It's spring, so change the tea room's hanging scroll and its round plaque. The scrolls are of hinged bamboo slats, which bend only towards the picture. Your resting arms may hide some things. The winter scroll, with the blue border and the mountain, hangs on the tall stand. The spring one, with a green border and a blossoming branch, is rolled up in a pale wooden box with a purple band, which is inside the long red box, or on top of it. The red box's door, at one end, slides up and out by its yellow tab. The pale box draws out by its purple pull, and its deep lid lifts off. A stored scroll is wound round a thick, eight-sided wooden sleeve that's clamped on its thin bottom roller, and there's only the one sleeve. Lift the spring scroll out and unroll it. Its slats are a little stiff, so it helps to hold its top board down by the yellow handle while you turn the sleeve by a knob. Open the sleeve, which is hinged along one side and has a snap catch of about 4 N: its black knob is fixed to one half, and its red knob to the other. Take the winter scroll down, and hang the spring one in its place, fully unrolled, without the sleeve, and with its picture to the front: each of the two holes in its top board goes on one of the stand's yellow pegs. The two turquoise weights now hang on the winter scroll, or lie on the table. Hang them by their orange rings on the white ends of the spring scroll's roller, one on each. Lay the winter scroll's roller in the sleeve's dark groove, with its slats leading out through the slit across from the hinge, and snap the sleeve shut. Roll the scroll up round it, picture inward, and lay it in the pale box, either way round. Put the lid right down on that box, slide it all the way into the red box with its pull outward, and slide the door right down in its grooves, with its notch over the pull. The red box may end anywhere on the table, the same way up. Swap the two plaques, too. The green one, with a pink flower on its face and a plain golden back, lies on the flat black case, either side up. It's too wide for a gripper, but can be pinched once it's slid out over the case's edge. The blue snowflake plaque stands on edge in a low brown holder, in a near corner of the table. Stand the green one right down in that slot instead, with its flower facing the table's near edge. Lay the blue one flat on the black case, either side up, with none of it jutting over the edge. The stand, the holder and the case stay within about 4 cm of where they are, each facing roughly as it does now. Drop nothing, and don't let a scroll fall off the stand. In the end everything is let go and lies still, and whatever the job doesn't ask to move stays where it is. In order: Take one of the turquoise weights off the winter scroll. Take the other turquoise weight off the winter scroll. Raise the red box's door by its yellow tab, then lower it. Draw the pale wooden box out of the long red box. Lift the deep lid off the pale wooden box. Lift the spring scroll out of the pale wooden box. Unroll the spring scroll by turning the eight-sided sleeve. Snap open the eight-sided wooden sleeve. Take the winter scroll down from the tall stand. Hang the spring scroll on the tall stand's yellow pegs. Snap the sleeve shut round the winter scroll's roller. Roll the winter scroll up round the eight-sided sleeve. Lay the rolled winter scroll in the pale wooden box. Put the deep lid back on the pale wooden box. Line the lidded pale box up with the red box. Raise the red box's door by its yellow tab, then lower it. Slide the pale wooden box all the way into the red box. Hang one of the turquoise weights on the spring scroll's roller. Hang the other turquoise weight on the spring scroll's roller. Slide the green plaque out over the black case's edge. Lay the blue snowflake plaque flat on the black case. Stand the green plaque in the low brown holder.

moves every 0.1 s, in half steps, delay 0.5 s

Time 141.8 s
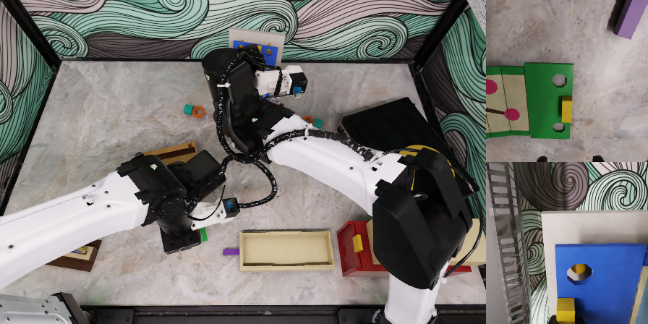C562 R505607374521513597497599487009 L471657291501600500530499404029

R497500454492492482491 L497554505500506500500
R508508471486492468491 L500556510503506496500
R516522473481488455491 L498558508503504496500
R516526475478484448491 L500550508
R516526475477480446491 L505538515505502495500
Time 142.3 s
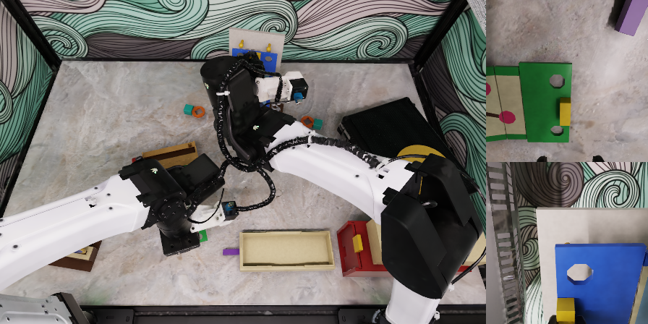C562 R503607366518516597501599484009 L469662290500600498528498404029

R512526474477478444491 L507532516505500495500
R510528473475476444491 L503522513
R510530471475476444491 L502514511
R508530471475474444491 L500508508
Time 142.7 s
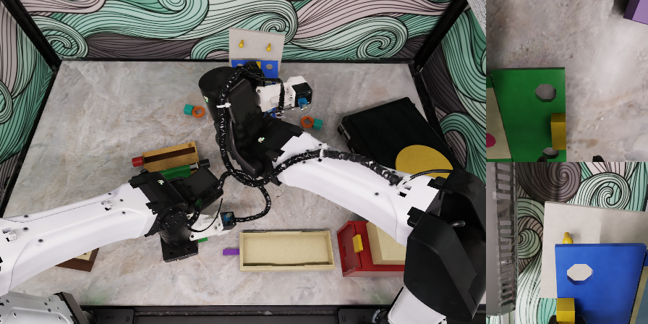C562 R505607361516519597515596478009 L468670289499600498525498403029

R509532469475472444491 L498506508
R509532469475472444491 L497506505
R509532469475470444491 L495506503
R509534469475470444491 L496504501500500502470
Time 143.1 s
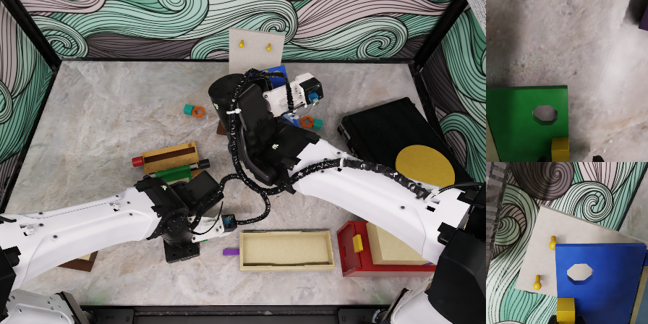C562 R508609357514525596537589472009 L469673290501600499524499403029

R509534469475468444491 L498502500500500502470
R509534467475468444491 L500500500500500500490
R509534467475468444491 L500500500500500500491
R511534466475466446491 L500500500500500500491
